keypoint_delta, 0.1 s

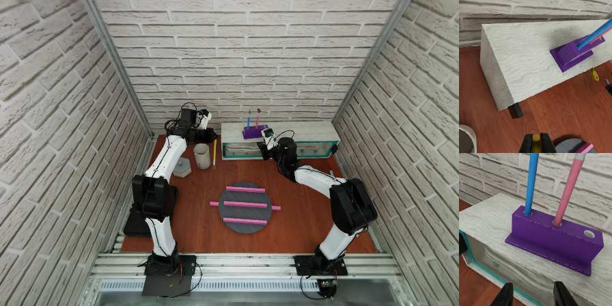R 160 673 610, -43 28 86, 86 -15 49, 34. L -72 633 612, 58 61 54, 82 -42 -39, 8. Camera 879, 0 78 63, 100 0 0

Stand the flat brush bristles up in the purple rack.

R499500477480478493479459503 L513500483494520480508516470
